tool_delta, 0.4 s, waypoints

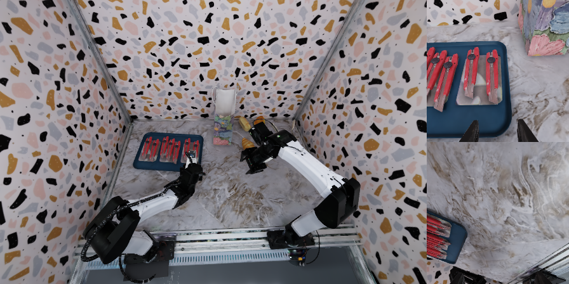R 162 690 404, -36 93 9, 34 22 -91, 60. L -76 746 450, 4 43 90, 100 2 -5, 35. Camera 882, 2 79 62, 100 -3 0

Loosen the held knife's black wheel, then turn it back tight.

done
